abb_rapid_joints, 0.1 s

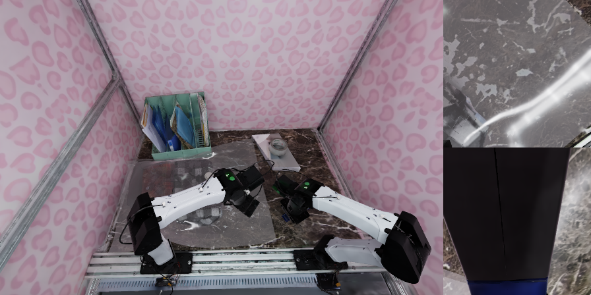R joints 39 71 46 -66 8 103, 157 -209 82, 8 -10 -99, -90 -44 -3, 33. L joints -61 93 81 -63 -6 -20, 186 7 162, 22 -19 -96, -65 -76 0, 94. Camera -123 79 873, 64 0 -77, -2 -100 -1
T_ROB_R: MoveAbsJ [38.8,71.0,46.5,-65.5,7.7,102.6], vmax, fine, tool0;
T_ROB_R: g_MoveTo 32.5;
T_ROB_L: MoveAbsJ [-60.7,92.9,81.3,-62.7,-6.4,-19.7], vmax, fine, tool0;
T_ROB_L: g_MoveTo 93.5;

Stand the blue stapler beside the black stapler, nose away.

T_ROB_R: MoveAbsJ [34.3,66.6,50.4,-73.6,8.1,86.3], vmax, fine, tool0;
T_ROB_R: g_MoveTo 0.0;
T_ROB_L: g_MoveTo 93.7;
